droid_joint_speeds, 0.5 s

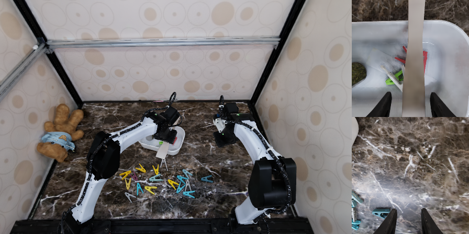R joints 4 91 73 -58 -2 -12, 337 -276 144, 24 6 -97, 27 -96 1, 35. L joints -41 132 113 -53 -7 -20, 407 -21 77, 30 -10 -95, -34 -94 -1, 51. Camera -123 -63 883, 64 0 -77, -1 -100 0

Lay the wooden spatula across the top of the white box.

[0.00, 0.00, 0.00, 0.00, 0.00, 0.00, 0.62, 0.00, 0.01, 0.02, -0.02, -0.01, 0.00, 0.44]
